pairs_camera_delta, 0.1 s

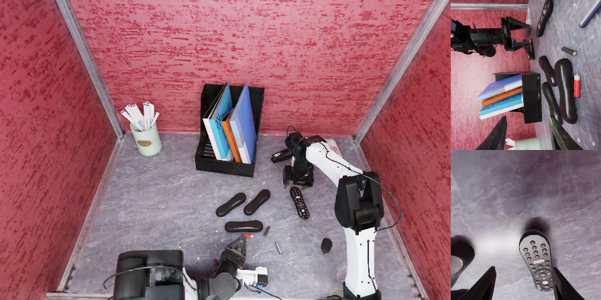R 272 143 988, 2 65 76, 99 9 -10, 63. L 52 296 797, 46 -58 67, -9 72 68, 50. Camera 910, 1 -65 -76

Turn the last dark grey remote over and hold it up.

R: position x=+13 y=-1 z=+4 rotation rx=+0.7 ry=-9.5 rz=-8.6 grip=+1 | L: position x=+0 y=-2 z=-2 rotation rx=+0.1 ry=+0.5 rz=-0.7 grip=-1
